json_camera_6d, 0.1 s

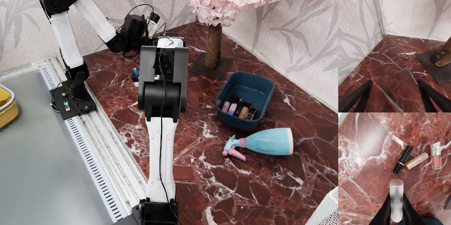R -18 -45 972, -13 53 84, 28 -79 54, 21. L -40 -292 1187, 58 -23 78, 77 48 -43, 93. Camera 738, 0 -70 -72
{"right": {"position": [-0.018, -0.045, 0.972], "rotation": [-0.951, -0.307, 0.042, 0.279, -0.792, 0.542], "gripper": 0.021}, "left": {"position": [-0.040, -0.292, 1.187], "rotation": [0.275, -0.849, -0.452, 0.766, 0.477, -0.430], "gripper": 0.093}}

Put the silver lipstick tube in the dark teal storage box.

{"right": {"position": [0.021, -0.059, 0.975], "rotation": [-0.949, -0.314, 0.027, 0.289, -0.832, 0.474], "gripper": 0.000}, "left": {"position": [-0.041, -0.292, 1.187], "rotation": [0.275, -0.848, -0.453, 0.767, 0.478, -0.429], "gripper": 0.093}}
